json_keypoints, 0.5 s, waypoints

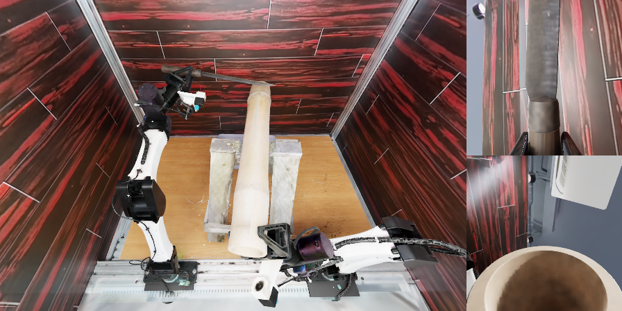R 7 32 458, 6 68 73, -10 -72 68, 76. L 544 209 535, 74 -58 34, 46 5 -89, 25. Camera -118 58 878, 63 0 -78, -1 -100 -1
{"right": {"points": [-0.2, -49.3, 370.8, 11.5, 67.2, 425.6, 2.0, -2.5, 491.3]}, "left": {"points": [456.0, 278.3, 493.4, 554.7, 209.8, 514.9, 534.2, 207.4, 554.7]}}

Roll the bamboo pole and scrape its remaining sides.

{"right": {"points": [-0.2, -49.3, 370.8, 9.5, 52.5, 439.5, 4.0, 12.2, 477.5]}, "left": {"points": [226.8, 295.1, 532.5, 312.7, 223.1, 576.5, 301.2, 222.1, 592.8]}}
